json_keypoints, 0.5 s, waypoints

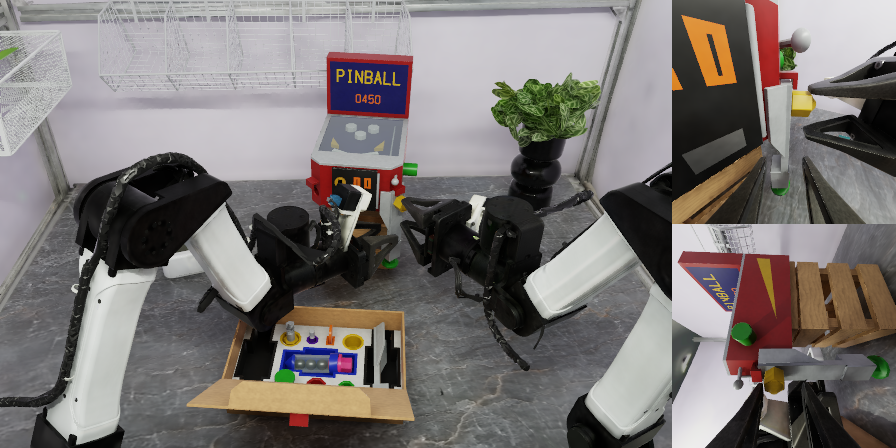R 349 -117 183, 82 57 -2, -1 -2 -100, 40. L 363 -78 134, 55 -83 -3, -83 -55 -1, 35. Camera -357 22 678, 81 -3 -58, -4 -100 0
{"right": {"points": [250.4, -185.1, 185.7, 349.5, -116.4, 213.7, 349.1, -117.7, 153.2]}, "left": {"points": [296.8, 21.6, 137.7, 340.2, -93.5, 133.7, 385.9, -63.2, 134.0]}}

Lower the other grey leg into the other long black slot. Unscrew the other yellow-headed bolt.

{"right": {"points": [257.4, -180.6, 190.5, 356.2, -112.7, 221.4, 357.4, -114.2, 160.3]}, "left": {"points": [303.9, 8.4, 132.8, 346.7, -106.8, 125.7, 392.8, -76.5, 126.2]}}
